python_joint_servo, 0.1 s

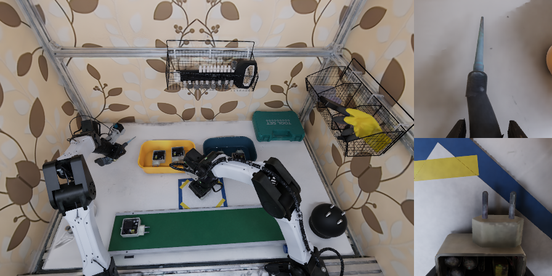R joints 43 124 91 -47 1 3, 328 -3 25, 13 11 -99, 64 -77 0, 59. L joints 14 131 104 -38 24 39, 537 363 62, 47 -30 -83, -52 -85 2, 38. Camera -107 30 867, 65 -7 -76, -9 -100 2
right.servo_j([0.753, 2.168, 1.582, -0.820, 0.022, 0.053])
right.gripper.move(0.059)
left.servo_j([0.238, 2.288, 1.816, -0.667, 0.413, 0.678])
left.gripper.move(0.038)

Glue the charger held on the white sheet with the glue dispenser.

right.servo_j([0.752, 2.170, 1.574, -0.817, 0.015, 0.053])
right.gripper.move(0.019)
left.servo_j([0.204, 1.969, 1.570, -0.686, 0.495, 1.040])
left.gripper.move(0.000)
